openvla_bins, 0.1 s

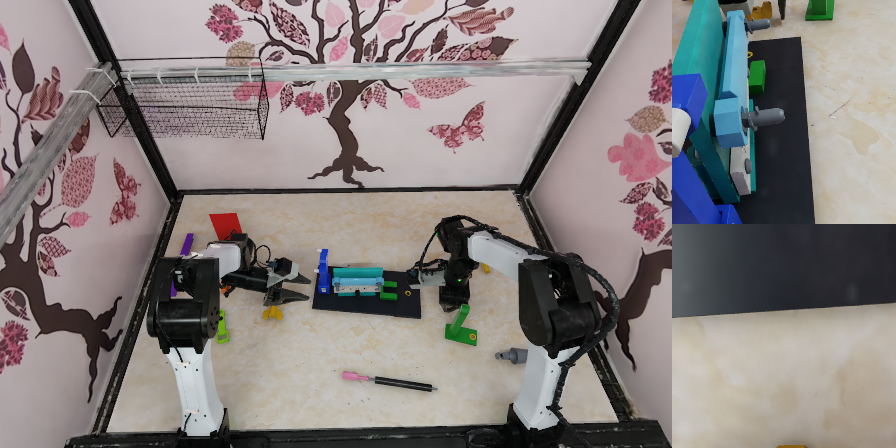R 290 188 975, 1 65 76, 15 -76 64, 68. L -78 160 917, 94 24 23, -8 84 -54, 35. Camera 894, 0 -64 -77

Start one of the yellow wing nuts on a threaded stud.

128 128 128 128 128 128 196 128 128 128 128 128 128 99
